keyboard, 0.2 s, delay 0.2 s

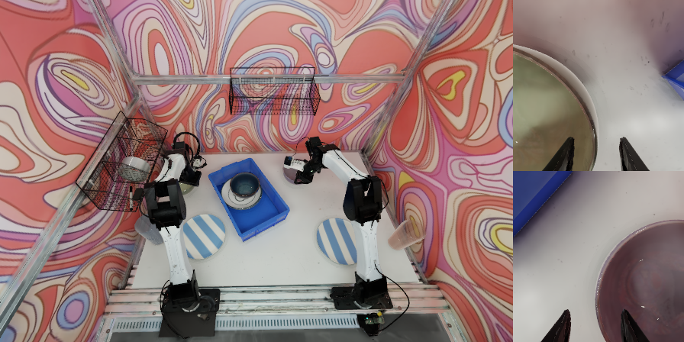R 190 799 616, -39 91 16, 33 -2 94, 39. L -311 817 604, -1 98 20, 96 6 -26, 40. Camera 890, -1 77 64, 100 1 0

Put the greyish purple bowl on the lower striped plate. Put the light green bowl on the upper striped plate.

R> a2 f5 L> f7 w1
